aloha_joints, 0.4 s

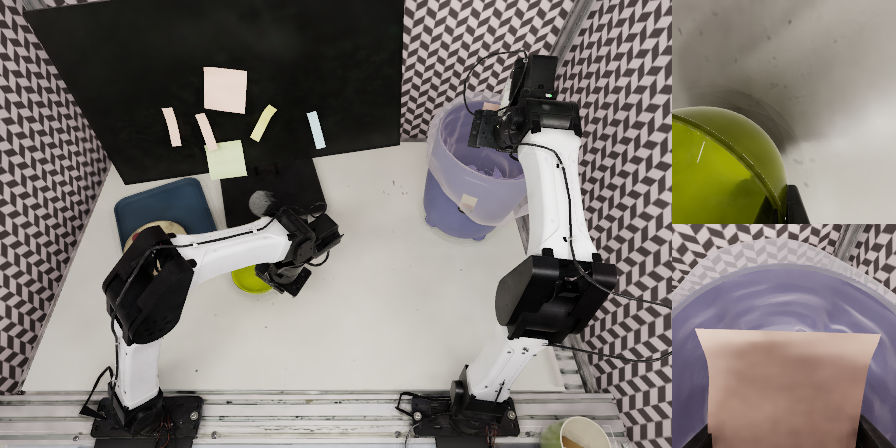R joints -7 103 112 -58 4 4, 464 -373 297, 64 -16 -75, -23 -97 1, 74. L joints -50 116 84 -65 -17 -20, 265 73 48, 15 27 -95, -48 -82 -31, 4. Camera -114 -46 861, 55 -1 -84, 0 -100 1
[-0.867, 2.018, 1.462, -1.126, -0.304, -0.354, 0.05, -0.128, 1.789, 1.955, -1.011, 0.069, 0.078, 0.80]

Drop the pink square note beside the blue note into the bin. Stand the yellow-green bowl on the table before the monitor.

[-0.868, 2.029, 1.473, -1.129, -0.304, -0.361, 0.00, -0.128, 1.789, 1.955, -1.011, 0.069, 0.078, 0.73]
